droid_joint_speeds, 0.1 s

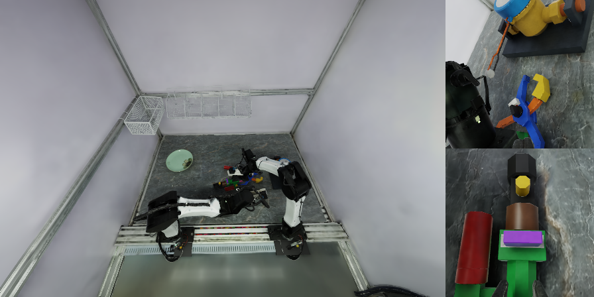R joints 26 112 71 -37 -44 -73, 298 -30 51, -15 70 -70, 98 22 1, 19. L joints -76 94 55 11 -32 31, 193 -119 160, 67 -61 -43, -70 -31 -65, 0. Camera -108 38 889, 62 0 -78, -2 -100 -1

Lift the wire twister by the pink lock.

[0.03, 0.06, 0.02, 0.09, 0.01, 0.04, 0.69, 0.00, 0.00, 0.00, 0.00, 0.00, 0.00, 1.00]
